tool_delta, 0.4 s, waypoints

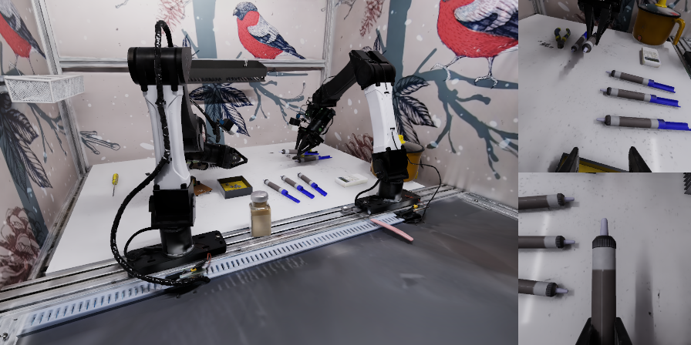R 155 310 1013, -59 76 -27, -45 -3 89, 18. L -62 284 837, 80 34 50, 56 -13 -82, 40. Camera 390, 0 37 93, 100 0 0

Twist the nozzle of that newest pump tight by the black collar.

R444508468502488504482 L502505496497502480499
